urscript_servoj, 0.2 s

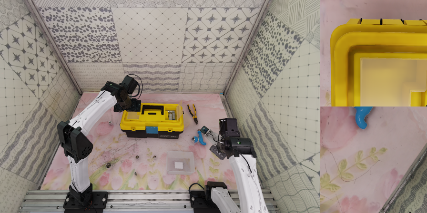R joints -2 50 58 -72 11 -50, 187 -344 196, 42 -20 -88, 59 -68 44, 55. L joints -30 114 118 -74 -11 -25, 407 115 208, 37 -2 -93, -3 -100 0, 92. Camera -140 -52 873, 65 -1 -76, 0 -100 0
servoj([-0.0403, 0.8704, 1.0102, -1.2513, 0.1899, -0.8684]) # right
rq_move(104) # right
servoj([-0.5160, 1.9830, 2.0542, -1.2905, -0.1875, -0.4443]) # left
rq_move(0) # left

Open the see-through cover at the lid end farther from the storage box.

rq_move(107) # right
servoj([-0.5124, 1.9853, 2.0052, -1.2645, -0.1791, -0.4439]) # left
